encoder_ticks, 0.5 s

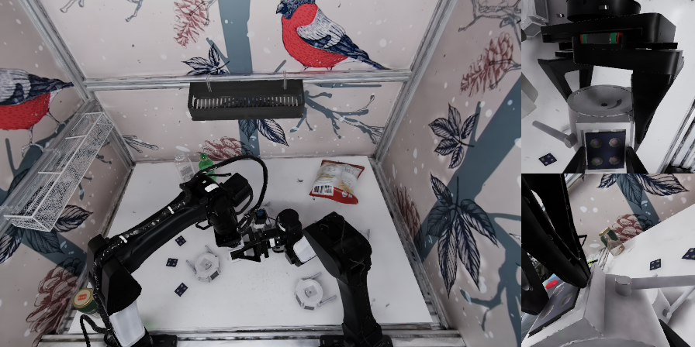R joints 31 121 45 72 -74 32, 255 35 125, -26 96 -1, 78 21 -59, 78. L joints -43 106 103 -81 6 31, 255 43 183, 1 -12 -99, -96 -26 3, 32. Camera -97 -62 895, 65 2 -76, 0 -100 -3
2406,3419,2557,2871,1204,2413,78,1561,3259,3219,1128,2111,2404,32

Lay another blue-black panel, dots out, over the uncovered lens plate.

2406,3419,2557,2869,1204,2413,66,1584,3172,3124,1232,2159,2383,32
